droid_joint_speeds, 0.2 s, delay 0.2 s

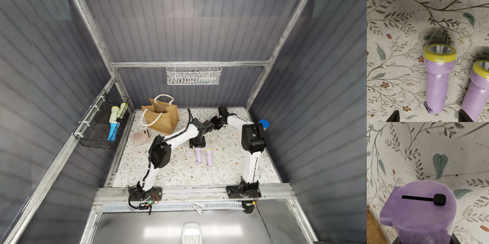R joints 8 121 89 -29 -20 61, 491 -172 62, 39 40 -83, -62 -55 -56, 35. L joints -52 123 111 -76 1 -53, 264 -31 108, 1 -4 -100, 3 -100 4, 52. Camera -133 62 875, 63 0 -77, -2 -100 -1

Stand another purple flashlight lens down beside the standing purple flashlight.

[0.06, 0.15, -0.07, 0.87, -0.06, -1.11, 0.80, -0.02, 0.04, 0.04, -0.04, -0.01, 0.02, 0.44]
